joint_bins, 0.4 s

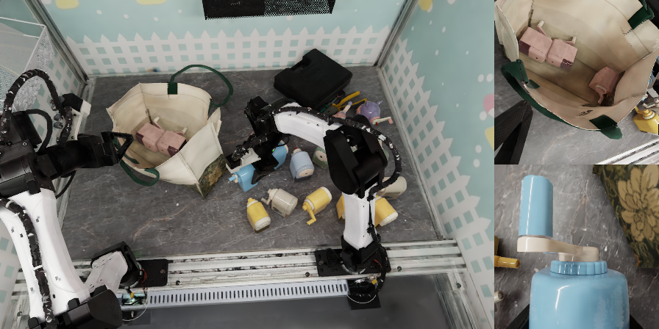R joints 33 115 85 -60 -29 -87, 264 -32 60, -28 41 -87, 87 50 -4, 57. L joints 21 53 71 -68 44 12, 235 277 307, 70 -45 -55, -26 -88 39, 94. Camera -158 1 873, 49 -3 -87, -6 -100 0

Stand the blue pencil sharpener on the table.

129 132 123 137 128 129 46 128 128 128 128 128 128 255
